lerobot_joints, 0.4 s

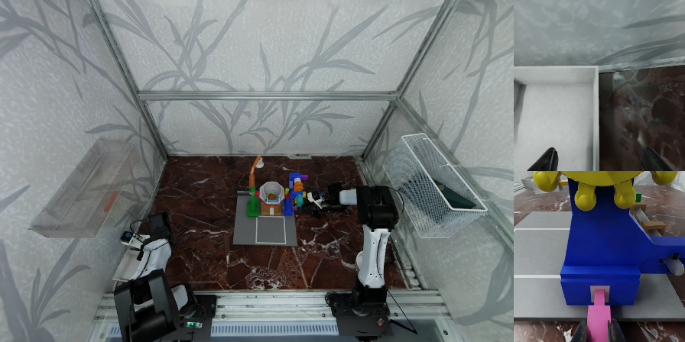R joints -1 131 72 -24 -77 -84, 384 -146 26, 5 97 -23, 100 -5 1, 16. L joints 23 68 28 -23 -38 -51, 180 489 68, 9 71 -70, 99 -13 0, 61. Camera -111 61 894, 64 -1 -77, -1 -100 0
{"right_j1.pos": -1.2, "right_j2.pos": 131.2, "right_j3.pos": 71.9, "right_j4.pos": -24.1, "right_j5.pos": -76.6, "right_j6.pos": -84.1, "right_grip.pos": 17, "left_j1.pos": 23.0, "left_j2.pos": 67.9, "left_j3.pos": 27.5, "left_j4.pos": -23.0, "left_j5.pos": -38.0, "left_j6.pos": -51.0, "left_grip.pos": 65}

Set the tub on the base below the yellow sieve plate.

{"right_j1.pos": 0.0, "right_j2.pos": 130.1, "right_j3.pos": 72.1, "right_j4.pos": -23.9, "right_j5.pos": -74.6, "right_j6.pos": -82.1, "right_grip.pos": 0, "left_j1.pos": 23.0, "left_j2.pos": 67.9, "left_j3.pos": 27.5, "left_j4.pos": -23.0, "left_j5.pos": -38.0, "left_j6.pos": -51.0, "left_grip.pos": 66}
